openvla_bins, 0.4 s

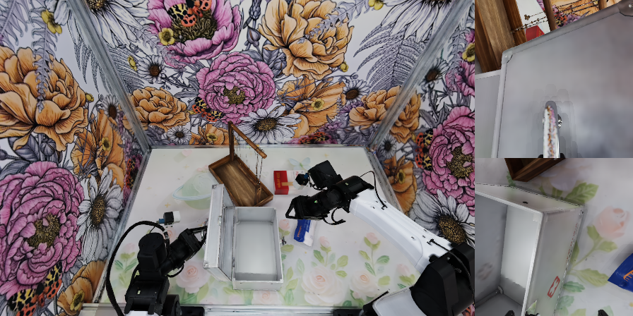R 193 192 774, -47 48 74, 87 15 46, 53. L -96 226 717, 67 -37 64, 37 -58 -73, 8. Camera 892, -3 -64 -77

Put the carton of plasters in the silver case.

135 109 160 147 128 110 201 128 128 128 128 128 128 0
